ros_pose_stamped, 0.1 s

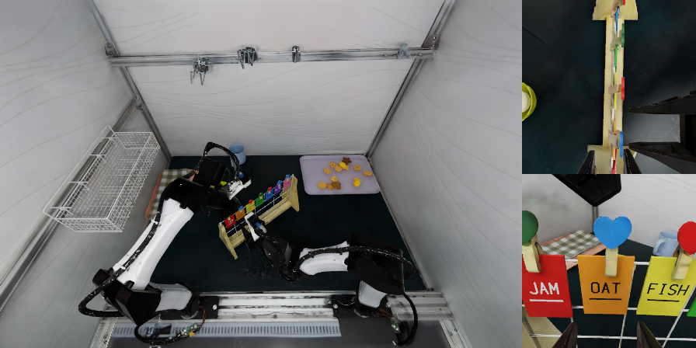R 246 101 175, 78 61 -13, 62 -79 3, 41. L 269 132 269, 36 -40 -85, -77 -63 -3, 19. Camera -121 33 895, 64 1 -77, -1 -100 -2
right_pose: {position: {x: 0.2460, y: 0.1012, z: 0.1747}, orientation: {x: -0.706, y: -0.255, z: -0.628, w: 0.205}}
right_gripper: {position: 0.0414}
left_pose: {position: {x: 0.2690, y: 0.1323, z: 0.2687}, orientation: {x: 0.866, y: -0.416, z: 0.257, w: 0.106}}
left_gripper: {position: 0.0194}

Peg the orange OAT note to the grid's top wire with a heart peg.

right_pose: {position: {x: 0.2288, y: 0.0657, z: 0.1911}, orientation: {x: -0.701, y: -0.239, z: -0.638, w: 0.211}}
right_gripper: {position: 0.0403}
left_pose: {position: {x: 0.2575, y: 0.1613, z: 0.2898}, orientation: {x: 0.863, y: -0.424, z: 0.251, w: 0.110}}
left_gripper: {position: 0.0191}
